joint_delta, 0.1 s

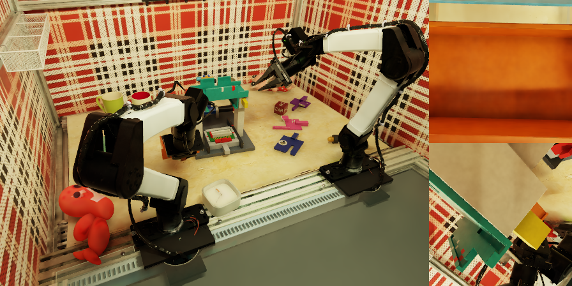R joints 13 75 59 -39 -55 83, 267 -100 231, 14 87 -47, -73 -23 -64, 17. L joints -43 48 33 -53 -16 -35, 165 213 99, 44 -5 -89, -10 -100 1, 18. Camera -517 394 640, 75 -32 -58, -39 -92 0

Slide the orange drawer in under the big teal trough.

R499502497504495503499 L380573582468425369482
